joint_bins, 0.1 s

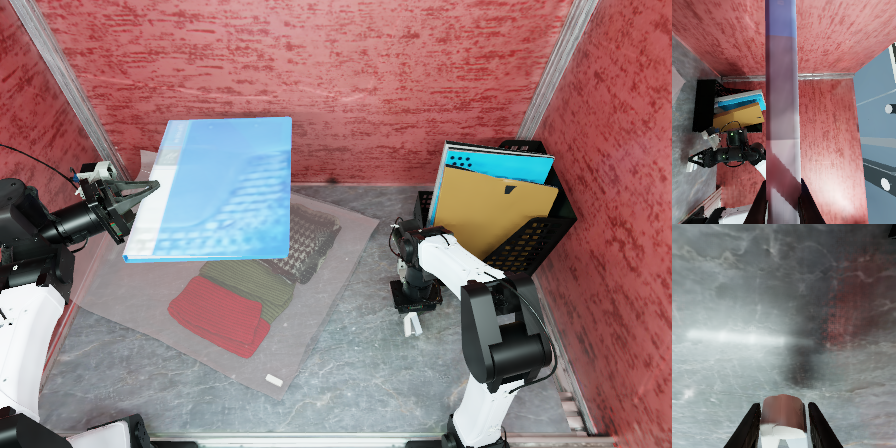R joints 13 102 70 -62 -1 7, 287 -237 53, -7 -2 -100, 10 -99 1, 29. L joints 18 69 64 8 73 -91, 331 236 402, 56 -83 1, -2 0 100, 20. Camera -127 -60 872, 64 -1 -77, 0 -100 1

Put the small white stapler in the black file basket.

124 120 129 133 131 127 0 128 128 128 128 128 128 22
